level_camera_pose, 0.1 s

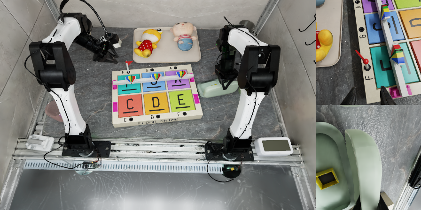R 312 747 482, 10 90 -42, 19 -44 -88, 16. L -195 689 592, 68 73 -2, -4 1 -100, 28. Camera 840, 0 89 45, 100 -1 0
R578687370510590458519456412016 L451672398568573498496501400028

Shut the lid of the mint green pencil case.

R578687369511587452518451415001 L451672398568573498496501400029
